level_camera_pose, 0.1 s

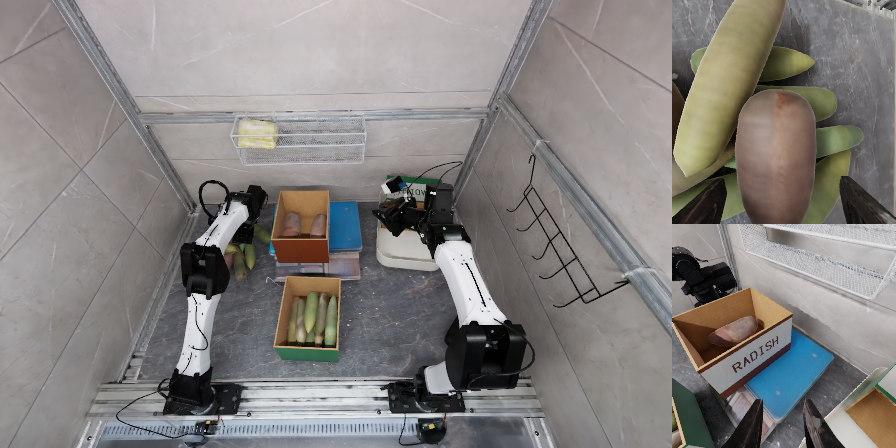R 117 590 530, -67 37 64, 69 -1 73, 30. L -375 825 636, -49 85 22, -7 -29 95, 83. Camera 913, -1 78 63, 100 2 0
R529647383433537564569499573030 L406706409451585522493471595083

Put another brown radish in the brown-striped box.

L404713410452585523495472596084
